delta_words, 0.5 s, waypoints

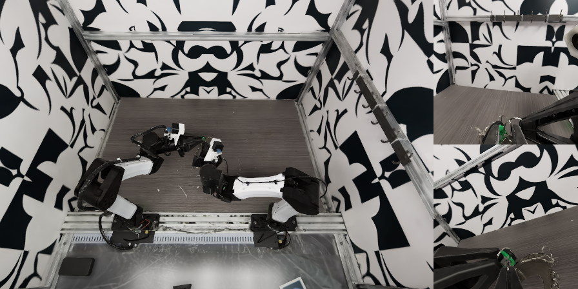R -34 707 440, -14 3 99, 90 41 11, 2. L -59 706 465, 98 -12 16, 16 -3 -99, 13. Camera 964, 2 85 53, 100 -2 0

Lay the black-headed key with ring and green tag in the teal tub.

R left 1 tipnear 1 tipleft 8 close 2 L left 1 up 1 away 1 tipaway 1 tipright 1 close 7
